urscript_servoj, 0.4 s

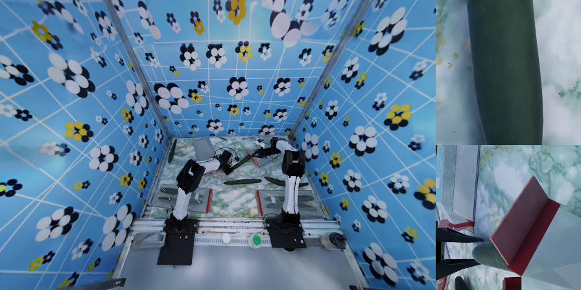R joints -5 138 109 -66 -62 -23, 461 -198 80, 5 88 -47, 27 -46 -85, 1. L joints -36 121 80 -21 10 20, 374 -15 14, 24 -42 -88, -87 -50 0, 34. Camera -135 45 915, 65 3 -76, 1 -100 -4
servoj([-0.0859, 2.4056, 1.9049, -1.1589, -1.0874, -0.3992]) # right
rq_move(252) # right
servoj([-0.6363, 2.1163, 1.3976, -0.3584, 0.1795, 0.3557]) # left
rq_move(165) # left

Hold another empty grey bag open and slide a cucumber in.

rq_move(255) # right
servoj([-0.6398, 2.1267, 1.4049, -0.3699, 0.1718, 0.3571]) # left
rq_move(188) # left
